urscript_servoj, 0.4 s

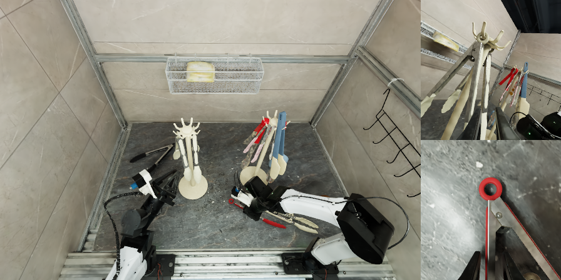R joints 44 86 40 -25 -5 -13, 205 -92 21, 19 28 -94, 84 -54 1, 27. L joints -11 28 5 46 24 -35, 226 191 295, 74 -56 37, -67 -62 41, 17. Camera -115 85 886, 64 -2 -77, -1 -100 1
servoj([0.7664, 1.5046, 0.7020, -0.4304, -0.0789, -0.2331]) # right
rq_move(183) # right
servoj([-0.1932, 0.4812, 0.0857, 0.7963, 0.4138, -0.6157]) # left
rq_move(209) # left

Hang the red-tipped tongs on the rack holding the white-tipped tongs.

servoj([0.7616, 1.5039, 0.6962, -0.4400, -0.0884, -0.2376]) # right
rq_move(255) # right
servoj([-0.1995, 0.4769, 0.0877, 0.7940, 0.4050, -0.6121]) # left
rq_move(208) # left
